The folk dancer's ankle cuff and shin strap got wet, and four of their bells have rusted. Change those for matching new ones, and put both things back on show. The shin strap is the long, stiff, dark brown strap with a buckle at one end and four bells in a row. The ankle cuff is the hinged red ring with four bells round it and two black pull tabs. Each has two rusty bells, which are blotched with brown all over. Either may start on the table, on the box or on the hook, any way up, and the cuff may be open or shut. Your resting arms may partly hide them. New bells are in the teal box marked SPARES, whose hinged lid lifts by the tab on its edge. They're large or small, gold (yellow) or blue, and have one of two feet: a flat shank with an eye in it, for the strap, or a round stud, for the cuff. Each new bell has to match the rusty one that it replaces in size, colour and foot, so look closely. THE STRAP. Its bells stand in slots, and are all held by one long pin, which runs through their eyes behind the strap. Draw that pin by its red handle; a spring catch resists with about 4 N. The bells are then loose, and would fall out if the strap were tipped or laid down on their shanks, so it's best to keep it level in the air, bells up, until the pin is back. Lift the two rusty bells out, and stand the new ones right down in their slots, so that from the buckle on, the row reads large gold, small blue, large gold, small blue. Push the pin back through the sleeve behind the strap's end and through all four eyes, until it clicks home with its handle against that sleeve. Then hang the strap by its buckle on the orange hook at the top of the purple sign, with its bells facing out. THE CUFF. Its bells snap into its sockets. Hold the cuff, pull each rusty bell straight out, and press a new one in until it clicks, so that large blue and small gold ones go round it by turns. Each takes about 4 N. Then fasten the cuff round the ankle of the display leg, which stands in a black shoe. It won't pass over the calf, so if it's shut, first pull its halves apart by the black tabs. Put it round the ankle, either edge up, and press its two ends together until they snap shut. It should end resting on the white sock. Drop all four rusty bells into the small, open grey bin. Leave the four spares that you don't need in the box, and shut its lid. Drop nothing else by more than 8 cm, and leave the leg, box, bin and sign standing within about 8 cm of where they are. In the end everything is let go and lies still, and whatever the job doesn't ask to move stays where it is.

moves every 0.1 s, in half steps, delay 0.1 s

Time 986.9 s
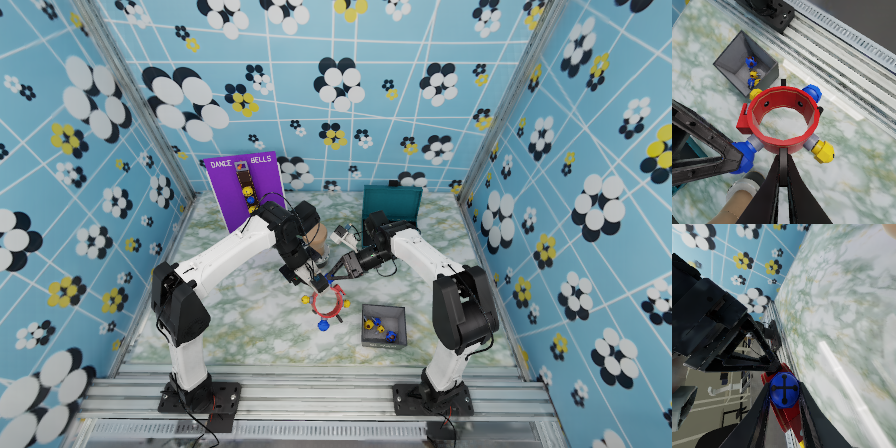C551 R496677344413544479529581550029 L488680337540587471424514437008

R502496505494496498490 L502494501
R497500497488496502490 L497498492
R495504491488496502490 L495502487
R495506491486496503490 L495502487
R495508491486496503490 L495502487
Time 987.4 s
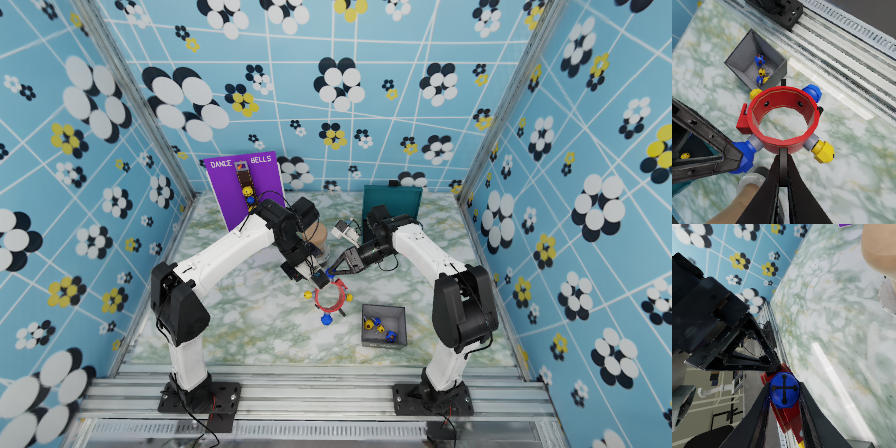C551 R497675346414547481530578554029 L490679340542587475425518437008

R495506491486496503490 L495502487
R495506491488496503490 L495502487
R497504492490498502490 L497502488
R498504495 L498500490
R499502497 L499500493
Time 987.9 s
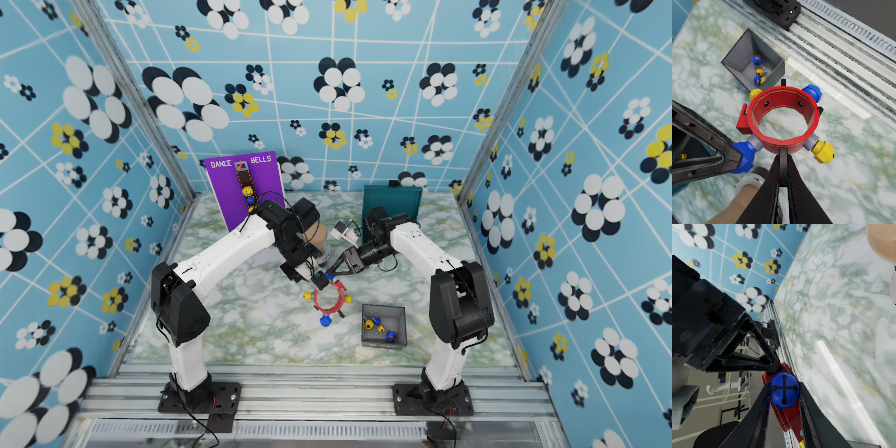C551 R497676346413544477529581550029 L489679339541588474424517437008

L498500495
L498500495
L497500497
L497500497
L497500497
L497500497
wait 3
R500502500501500498514
R499502502501500498514
R499502502501500498512
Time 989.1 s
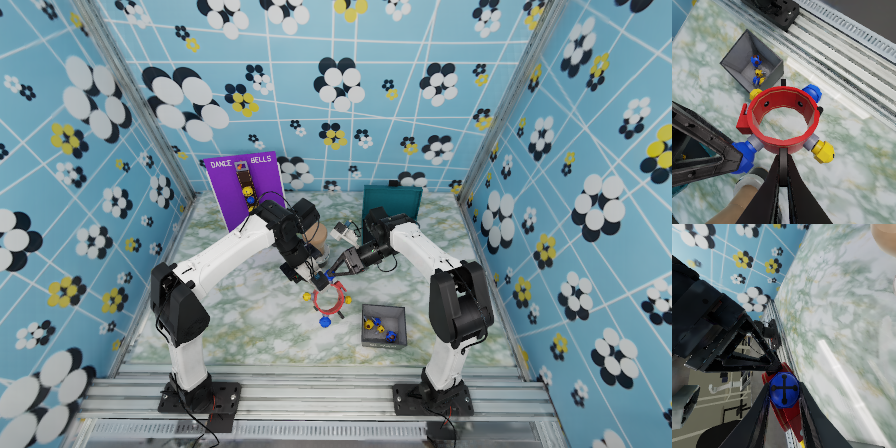C551 R496676344414544476528582549035 L489679339541587475424518437008

R505502509 L493504491494500504493
R508502512 L491504490492500503493
R508502512 L491504490492500503493
R509484534 L493504491494500504493
R510468559 L495504491494500504493
R510466557 L495504491
